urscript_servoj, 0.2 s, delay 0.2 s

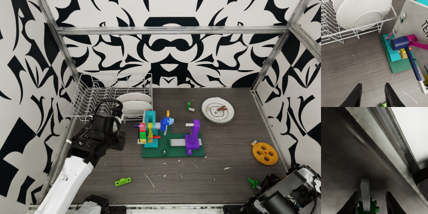R joints -60 69 29 -57 -13 68, 94 -393 20, 13 21 -97, -78 63 3, 41. L joints -15 55 55 -48 -1 0, 262 233 212, 62 -17 -77, -26 -97 0, 33. Camera -125 73 887, 63 -2 -78, -1 -100 1
servoj([-1.0455, 1.2083, 0.4984, -0.9935, -0.2285, 1.1887]) # right
rq_move(141) # right
servoj([-0.2532, 0.9661, 0.9671, -0.8426, -0.0184, 0.0000]) # left
rq_move(162) # left

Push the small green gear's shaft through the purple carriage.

servoj([-1.0264, 1.2066, 0.4965, -0.9576, -0.2319, 1.2087]) # right
rq_move(143) # right
rq_move(161) # left
